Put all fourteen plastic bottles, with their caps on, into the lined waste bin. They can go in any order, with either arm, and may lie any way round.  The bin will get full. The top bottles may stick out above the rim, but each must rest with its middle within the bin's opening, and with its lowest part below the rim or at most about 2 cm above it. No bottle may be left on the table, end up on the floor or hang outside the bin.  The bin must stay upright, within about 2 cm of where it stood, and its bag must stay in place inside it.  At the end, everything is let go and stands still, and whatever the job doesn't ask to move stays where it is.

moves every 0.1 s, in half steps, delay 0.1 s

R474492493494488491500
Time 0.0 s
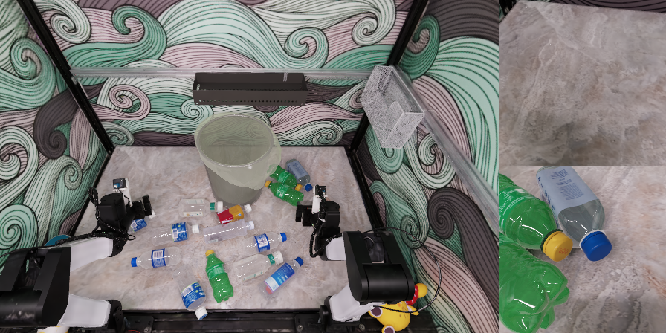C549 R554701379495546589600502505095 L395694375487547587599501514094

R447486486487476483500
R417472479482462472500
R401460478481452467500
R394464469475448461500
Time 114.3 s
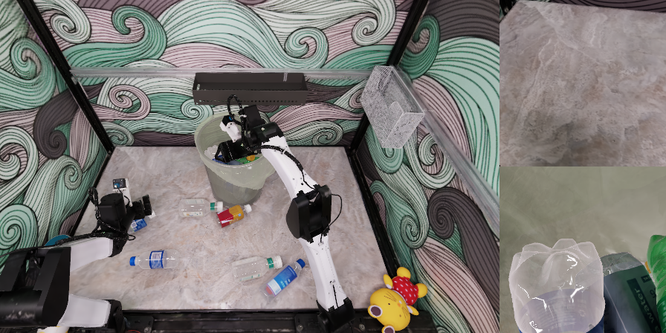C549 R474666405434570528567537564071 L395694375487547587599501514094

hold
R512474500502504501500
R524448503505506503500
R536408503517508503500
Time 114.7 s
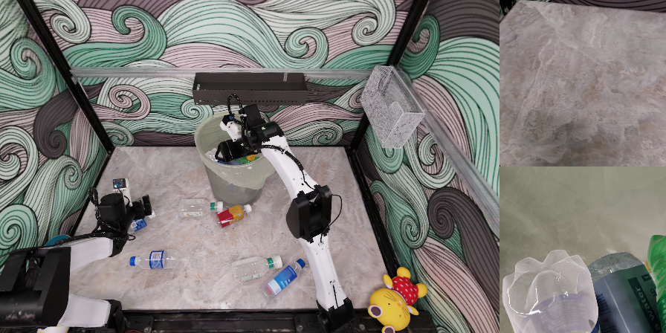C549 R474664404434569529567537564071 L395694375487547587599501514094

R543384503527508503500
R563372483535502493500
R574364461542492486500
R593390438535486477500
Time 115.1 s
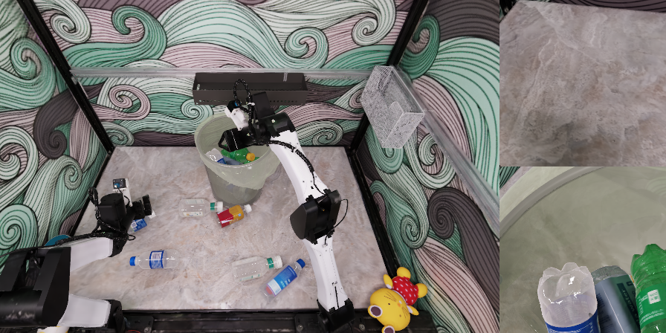C549 R480647403434564539568529567071 L395694375487547587599501514094

R610422425529480473500
R614468427516482470500
R608500433508482472500
R563520459501484479500
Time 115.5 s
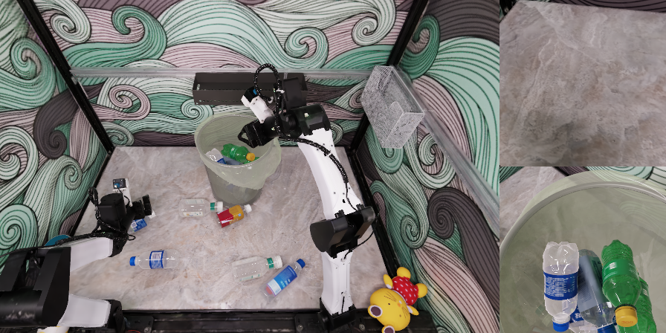C549 R497629392438563547566509575071 L395694375487547587599501514094

R525528478496486488500
R499528494494488494500
R494528499495492497500
R492526502494494499500
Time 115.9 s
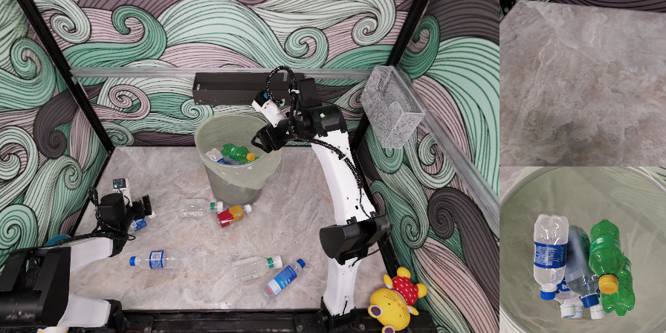C549 R505629388441566546564503577071 L395694375487547587599501514094

R493524503496494500500
R493518503494496501500
R495518504
R495512504
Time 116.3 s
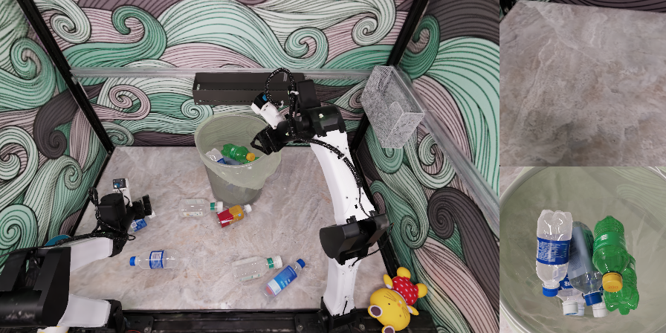C549 R504630387440567544562504579071 L395694375487547587599501514094

R497512505
R499510506
R499506506
R500504504
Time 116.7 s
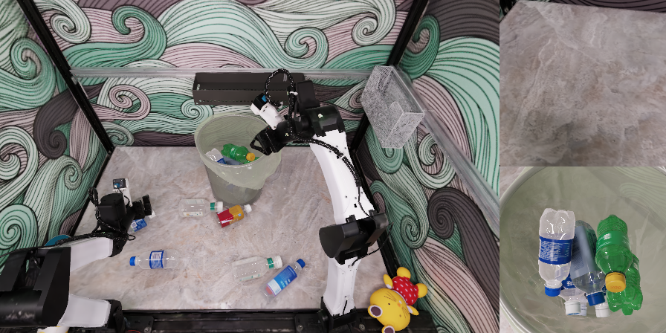C549 R504632387439567542561506579071 L395694375487547587599501514094

hold
R500494500
R500494500
R502494501
R502494501
R500494500
R500494500
R500496500
R502496501
R510500457504490486500
R521504414505482473500
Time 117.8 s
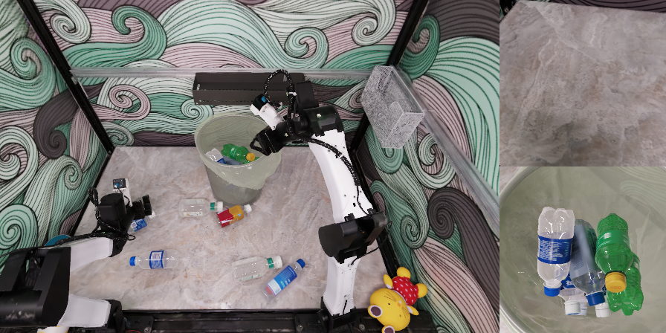C549 R504632388440568542561506579071 L395694375487547587599501514094

R530530365504470455500
R532544331503460446500
R526578330498450440500
R522610347492448436500
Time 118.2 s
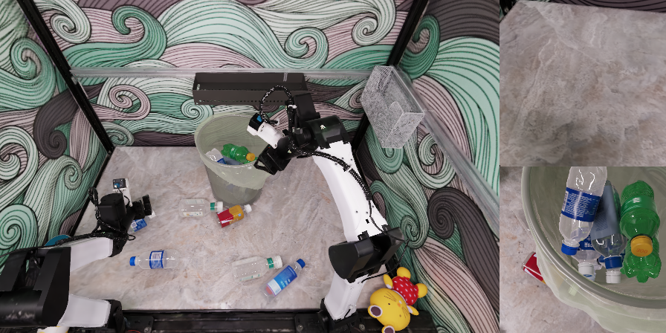C549 R506637369447577534549495587071 L395694375487547587599501514094

R520642366486446435506
R520656378484446436506
R520652385486446439507
R520644388488446443500
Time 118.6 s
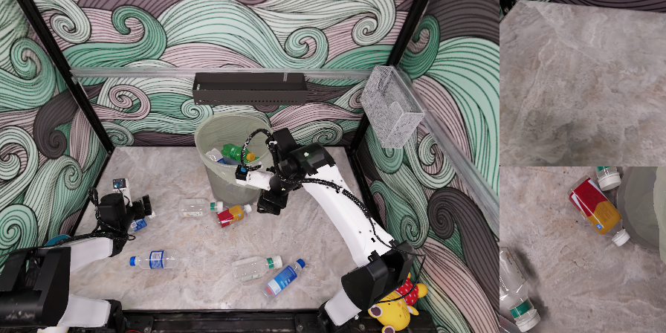C549 R506660346465593513520494598077 L395694375487547587599501514094

R520634397492446448500
R520626407493448451500
R521608421496454457500
R522594431497460463500
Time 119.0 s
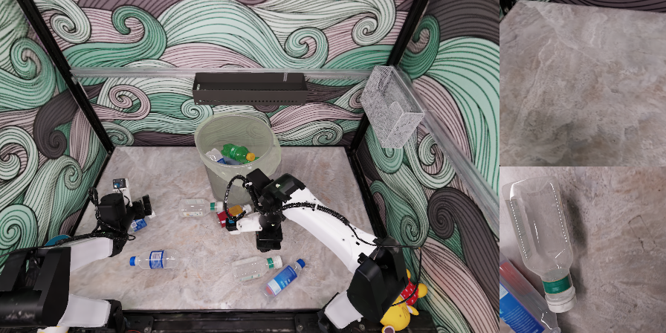C549 R507683328488599498490501599080 L395694375487547587599501514094

R521558459499476476500
R522530480501488484500
R521512492500494488500
R522510490497496489500
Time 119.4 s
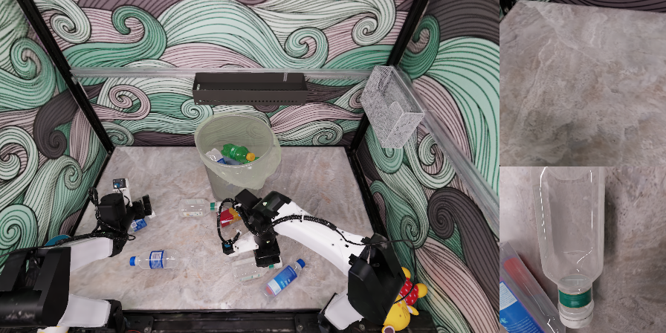C549 R507691323497600497478502597080 L395694375487547587599501514094

R525510487496498488500
R525510487496498488500
R523510486495498490500
R518506486496498491500
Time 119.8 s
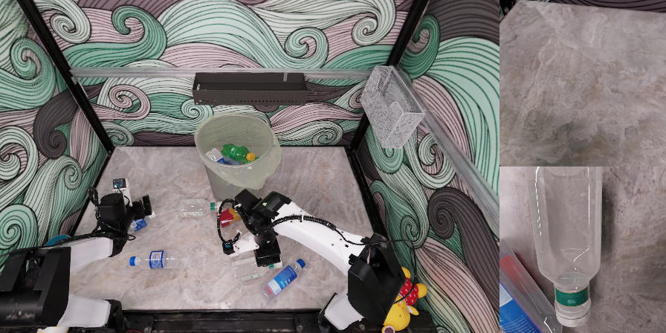C549 R508692323498600498477501597080 L395694375487547587599501514094

R514502490497498493500
R507500493
R503500495
hold
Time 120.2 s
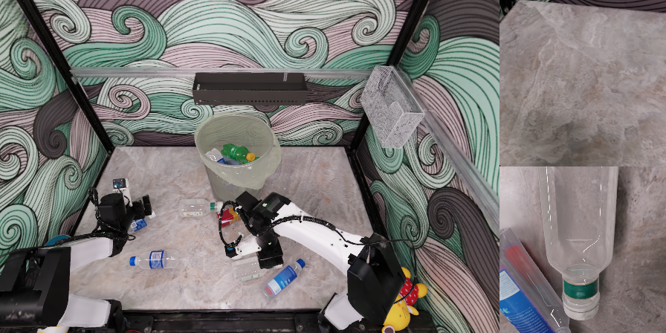C549 R510693322502600497476504597080 L395694375487547587599501514094

hold
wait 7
R479542499
R462586497
R450616497
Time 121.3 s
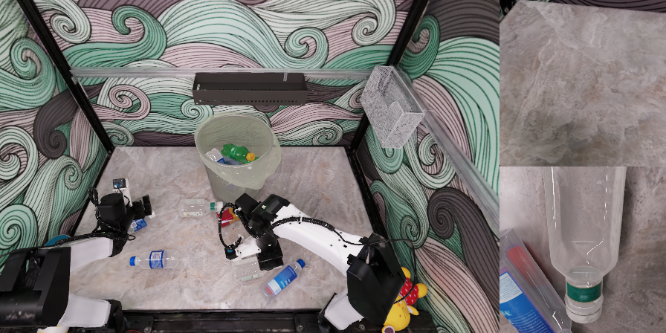C549 R510695320503600496475505597080 L395694375487547587599501514094

R445624506
R447606514505506508500
R451586514508508510500
R458560514507508511500
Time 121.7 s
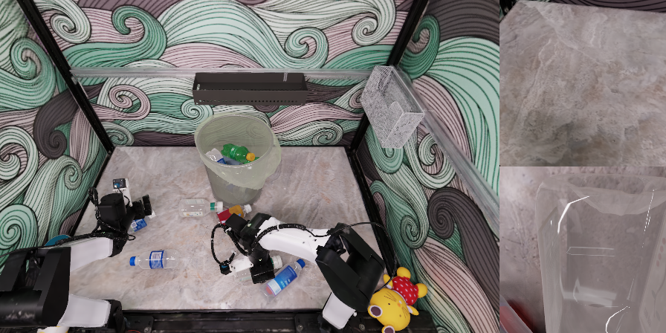C549 R506713318506600494473507596080 L395694375487547587599501514094

R468542510505506508500
R476526511503506507460
R485518509502506504460
R491514506499504502460
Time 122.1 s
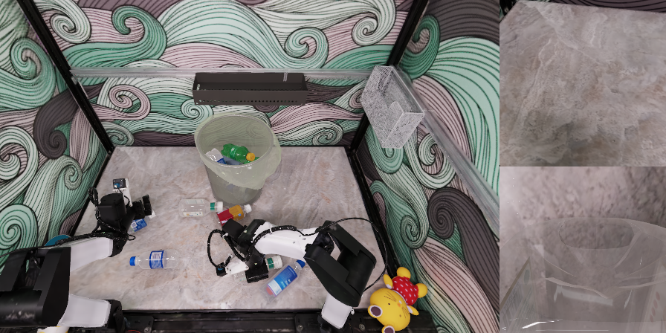C549 R502718318502600497474504596057 L395694375487547587599501514094

R493514503500504500460
R493514503500504500460
R493514503500504500460
R493478515503504502490
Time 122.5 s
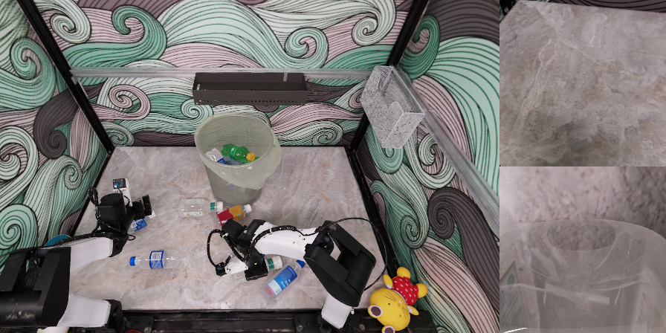C549 R502718319502600497474503597051 L395694375487547587599501514094

R493442526510502504490
R489398548518502509490
R487360563526502511490
R491330572534502514490
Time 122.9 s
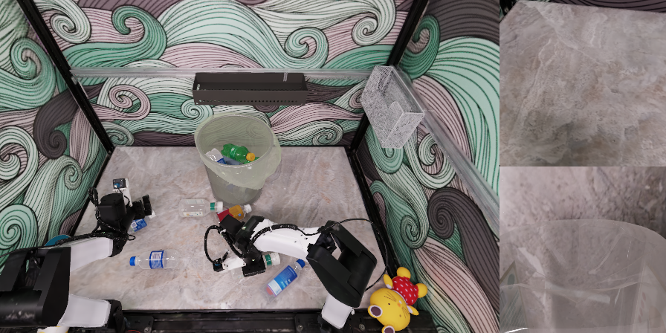C549 R499712322499600501475499597051 L395694375487547587599501514094

R498320572536502513490
R507324568537500509490
R514326565535500508490
R515326566537502509490
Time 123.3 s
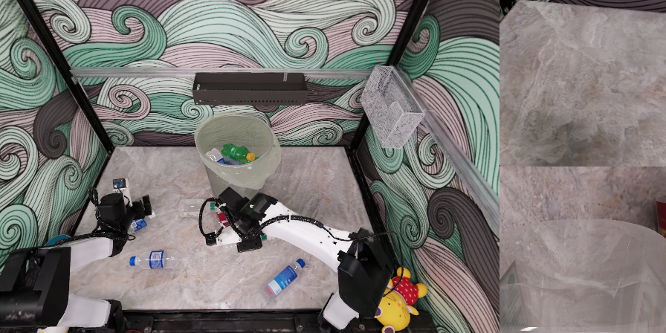C549 R494687334489598519478479595051 L395694375487547587599501514094

R516324569539502510490
R515324571540502511490
R515326575540502511490
R510340586540502511490
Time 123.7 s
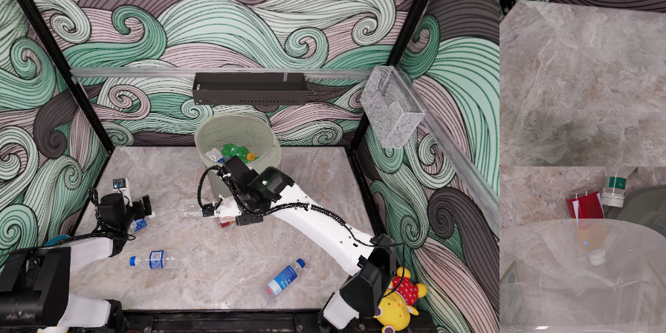C549 R492661346481591537482459589051 L395694375487547587599501514094

R506356596541504509490
R500376613541506509490
R494384626542506512490
R488412644538506514490
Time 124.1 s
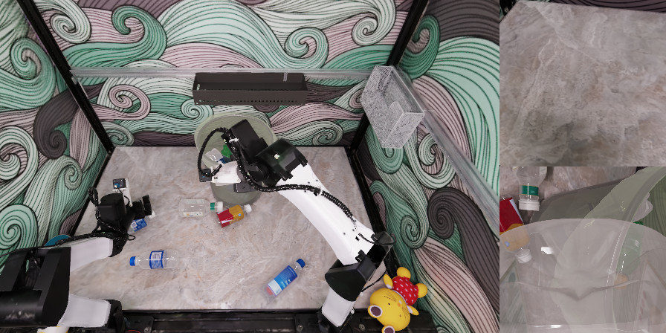C549 R490640362475580555487441580051 L395694375487547587599501514094

R482434654537508516490
R478468653532508517490
R474486648530506521490
R475502631527506521490
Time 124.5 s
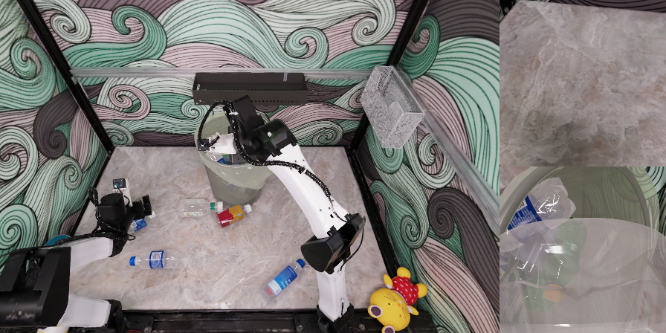C549 R487637385474571565495432573051 L395694375487547587599501514094

R476504622526506523490
R477510606524506522490
R479524595520508522490
R483538581515510521490
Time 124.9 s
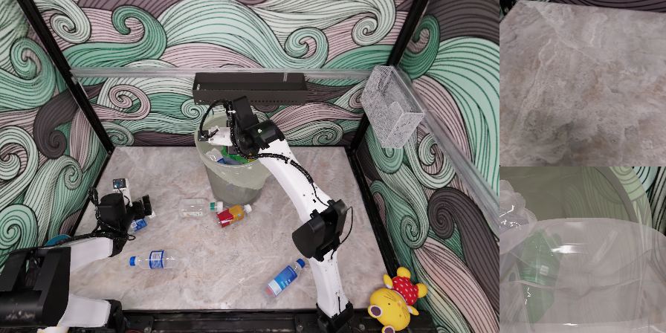C549 R483645401473567570501428569051 L395694375487547587599501514094

R484538575515510521490
R488534565515512521490
R490528562517512522490
R492520554516512519490
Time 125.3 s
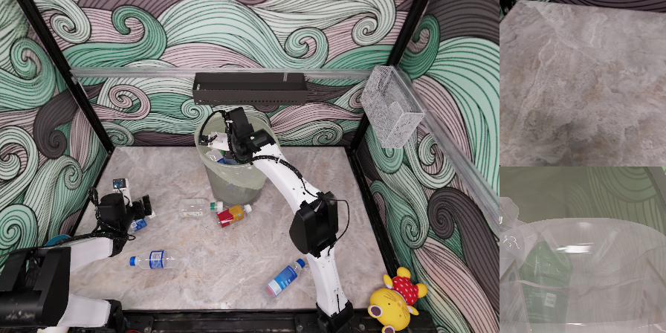C549 R481659409473566570507429570051 L395694375487547587599501514094

R494516551516512519490
R498496541516510517490
R503484530513506513490
R504476524513506510490
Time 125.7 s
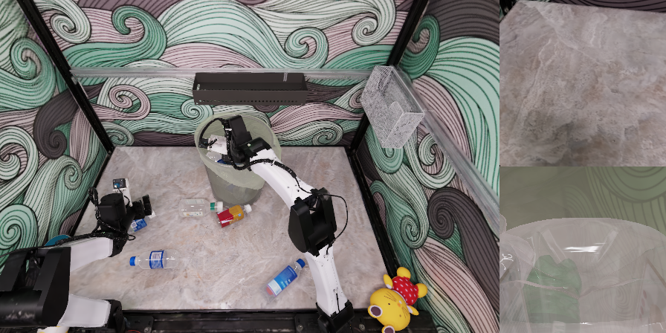C549 R479665413472563572513428568051 L395694375487547587599501514094

R506476520512504507490
R507476519510504506490
R507476519508504505490
R507476516508504505490
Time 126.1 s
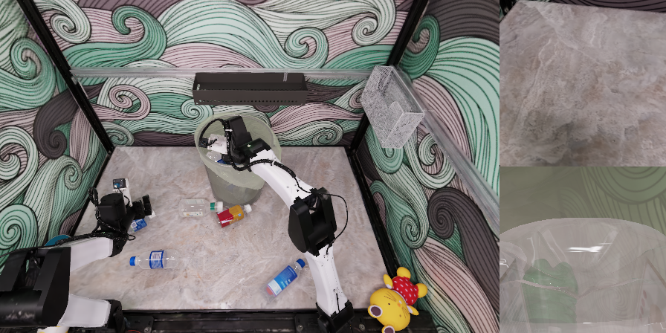C549 R479665414471561574514427567051 L395694375487547587599501514094

R504478512507504504490
R502482508505502503490
R500486504
R501488503
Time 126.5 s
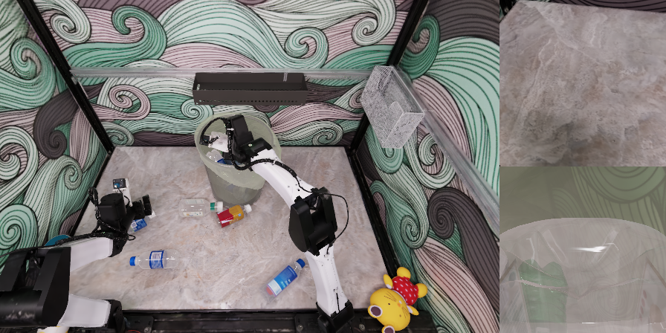C549 R479664416471559575516426565051 L395694375487547587599501514094

R501490503
hold
hold
R503504499
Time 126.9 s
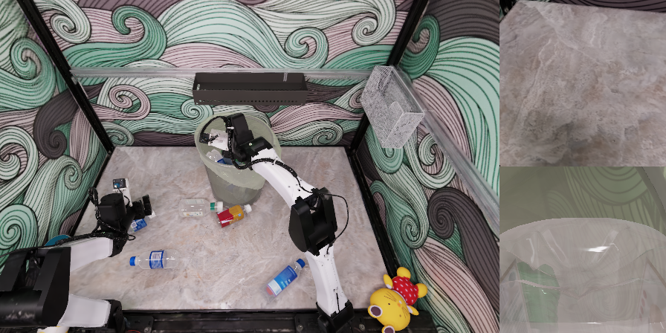C549 R479662416471558576517425564051 L395694375487547587599501514094

R501506498
R501506498
R501506498
R501506498
R501506498
R501504498
R501504498
R501504498498500499517
R501504498498500499517
R501504498500500500516
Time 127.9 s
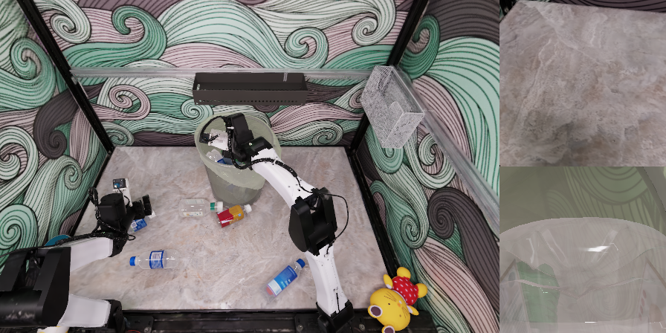C549 R479662416471558576517425564059 L395694375487547587599501514094

hold
hold
hold
hold
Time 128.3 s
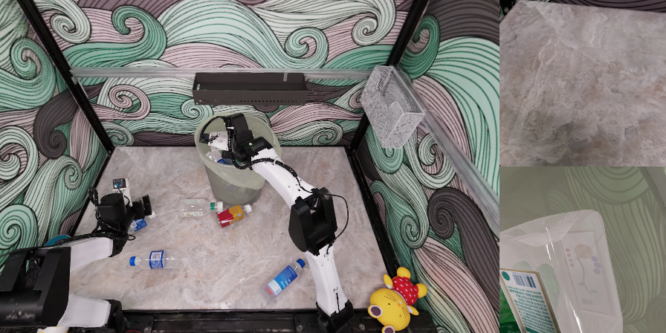C549 R479662416471558576517425564067 L395694375487547587599501514094

R500502500492490505500
R502500501486482508500
R503476480476474511500
R498454454470470510500
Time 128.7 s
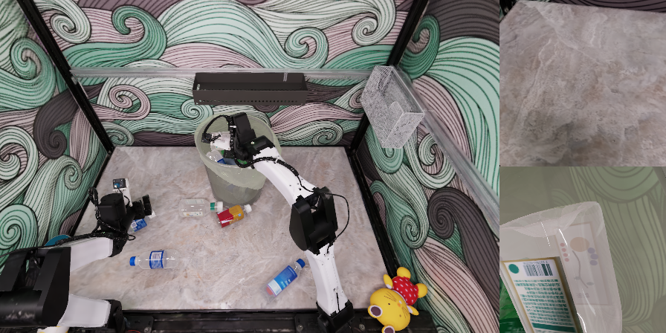C549 R481663417468560573517428567067 L395694375487547587599501514094

R489412430476470511500
R482384418484472514500
R498384405489484510500
R511392391492494505500
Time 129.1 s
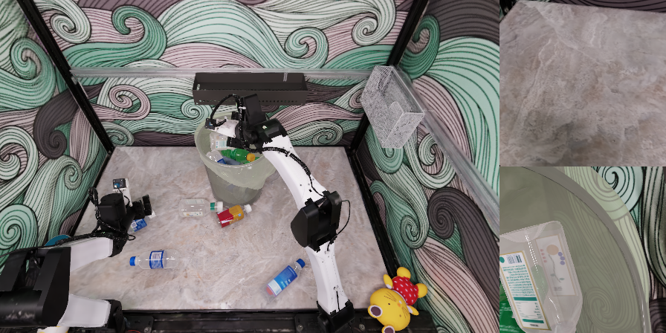C549 R482645412457560568516431571067 L395694375487547587599501514094

R532426365486506496500
R544424342488514493500
R550442336489518488500
R552466349490522486500
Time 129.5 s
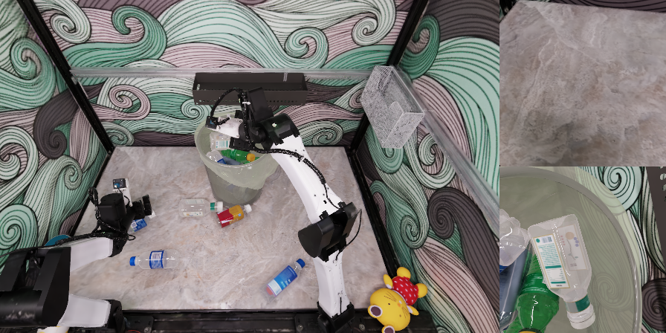C549 R486635395460565565517435574067 L395694375487547587599501514094

R541492403490518489500
R526510450492514490500
R513508482496508495500
R508506486496504495500
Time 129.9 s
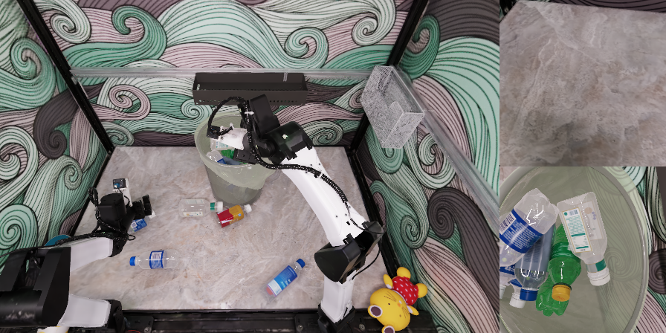C549 R491631381468568566520437575067 L395694375487547587599501514094

R502500485
R501496484
R498492487
R497490489
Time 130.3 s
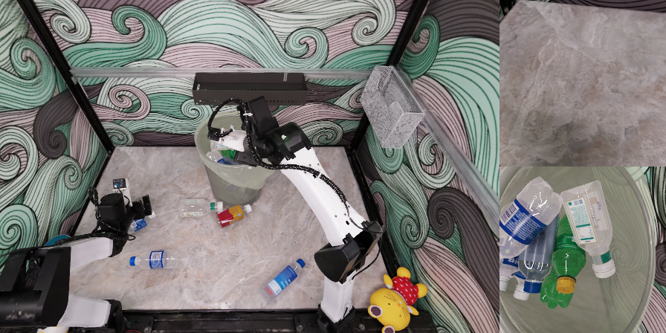C549 R492633380471570565520438576067 L395694375487547587599501514094

R500488493
R500488496
R501488498
R501490498
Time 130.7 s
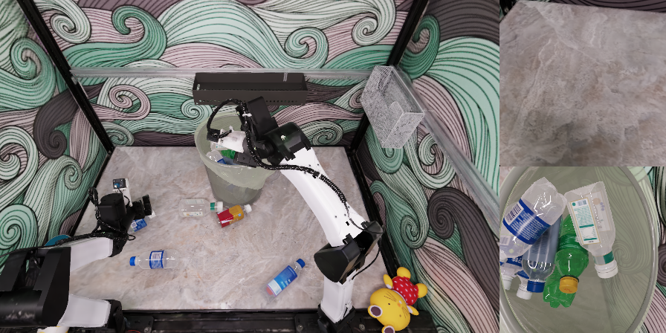C549 R492633380470570565520438576067 L395694375487547587599501514094

R501492498
R501494498
R501494498
R501494498
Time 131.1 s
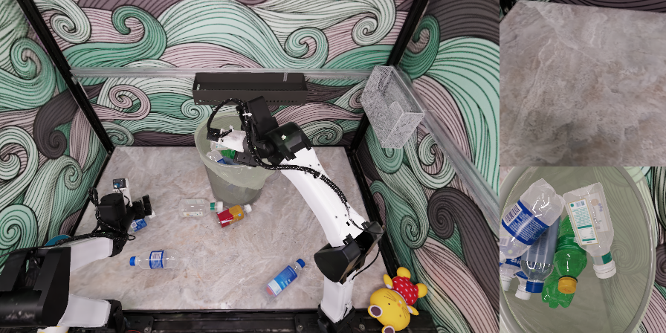C549 R492632380470570565520438576067 L395694375487547587599501514094

hold
hold
hold
hold
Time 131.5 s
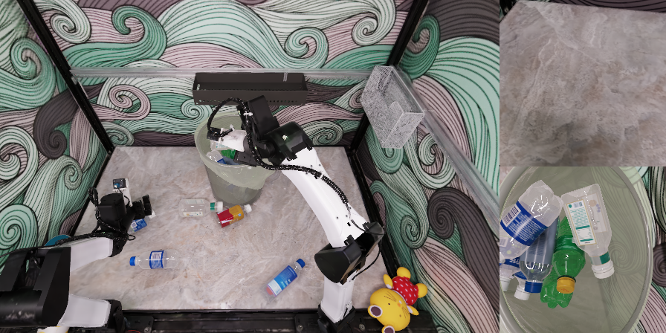C549 R492631379470569566520437575067 L395694375487547587599501514094

hold
R511520474490524508500
R524540447479550515500
R540568417469580523500
R553586403463602529500
R567610403464618532500
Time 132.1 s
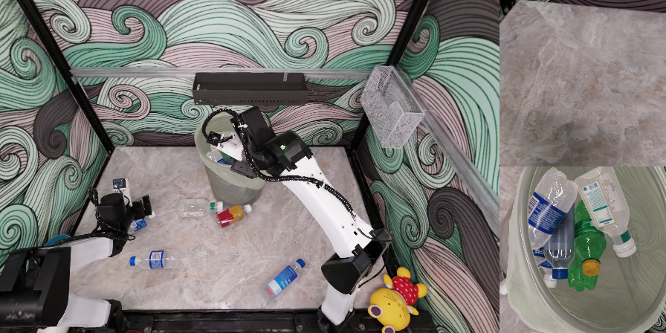C549 R493635370478573564540447575067 L395694375487547587599501514094

R575622403464628532500
R580630402468632529507
R580628399472634530507
R578628393476636527508
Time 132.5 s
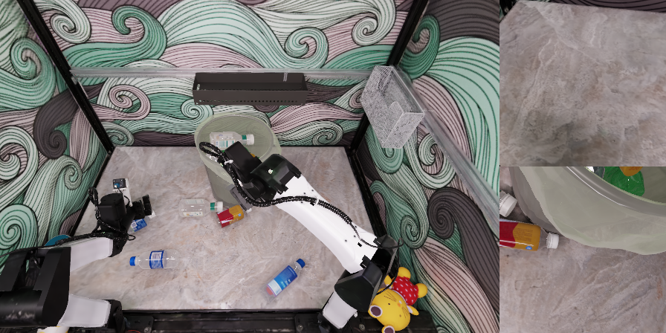C549 R501652355500584554582469549071 L395694375487547587599501514094

R576624389479636527505
R573620387481636523507
R570620383482636522500
R562614381480632521500
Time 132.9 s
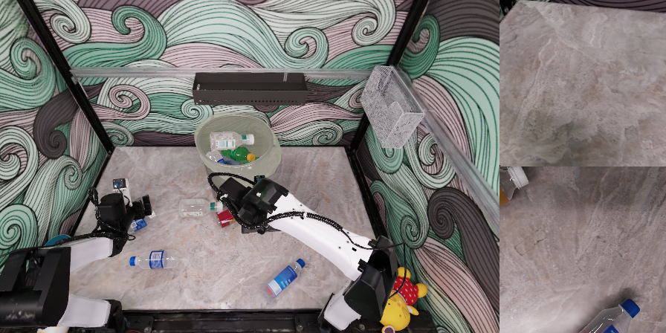C549 R511671340517591538598484493080 L395694375487547587599501514094

R556610379479628518500
R546594392482614514500
R539584404484602511500
R523554437490570505500
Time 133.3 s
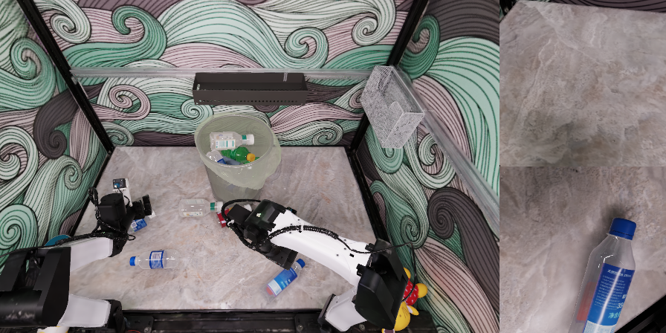C549 R520687324523596516580490441082 L395694375487547587599501514094

R514532462493542500500
R510516480495522497500
R515512483493512493500
R519512484492506490500
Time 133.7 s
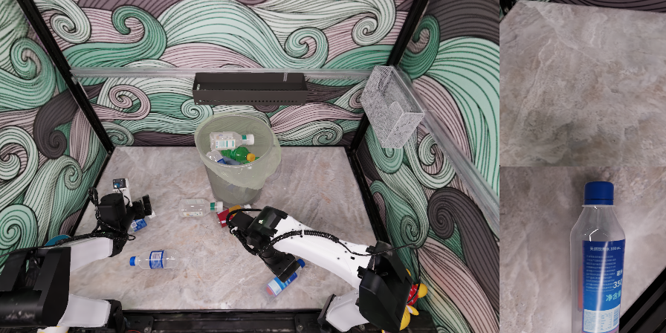C549 R521691320521597510565494424082 L395694375487547587599501514094

R521510485493504489500
R520510487493502489500
R518506490495500490500
R514504492495498492500
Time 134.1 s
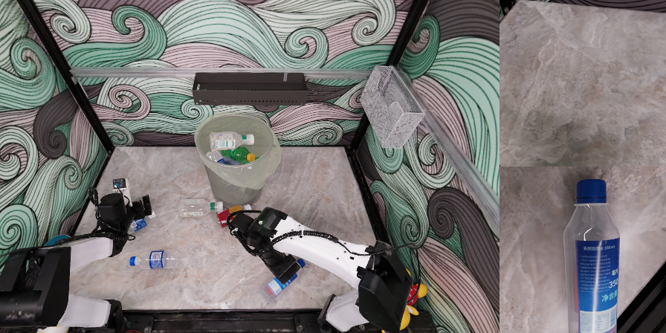C549 R522692319522597508563492423082 L395694375487547587599501514094

R510504495497498493500
R507502497
hold
hold
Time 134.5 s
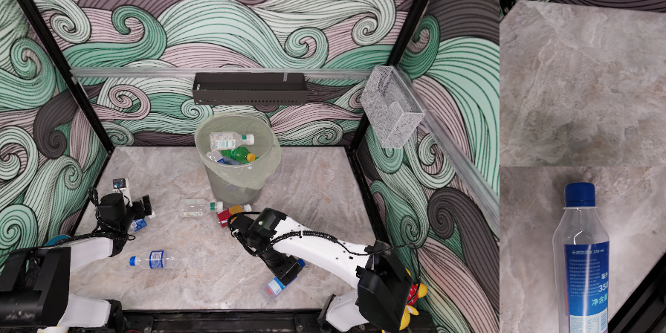C549 R523692318524597506563489423082 L395694375487547587599501514094

hold
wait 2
R502546504
R508592505
R510620506
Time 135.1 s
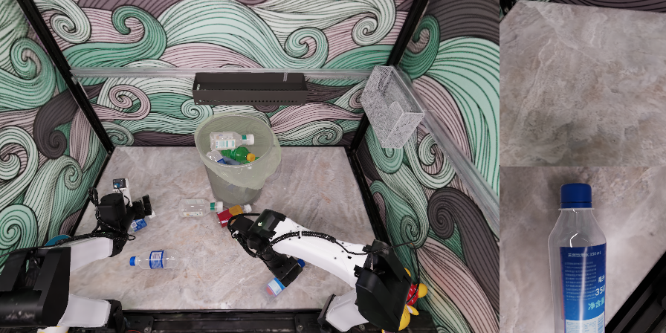C549 R525696317527596505563486423082 L395694375487547587599501514094

R500618514505498508500
R488596523510498514500
R485580524512500515500
R482556524512500515500
